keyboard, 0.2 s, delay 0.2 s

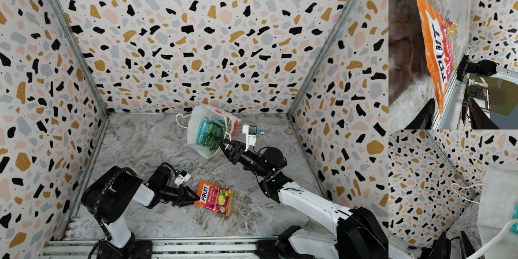R 110 580 432, -82 -12 56, 37 64 67, 19. L 23 831 309, 94 32 -10, 32 -95 -2, 41. Camera 895, 1 76 64, 100 -2 0

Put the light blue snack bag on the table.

R> a1 s1 x2 L> d4 r26 w13 i20 e5 j2
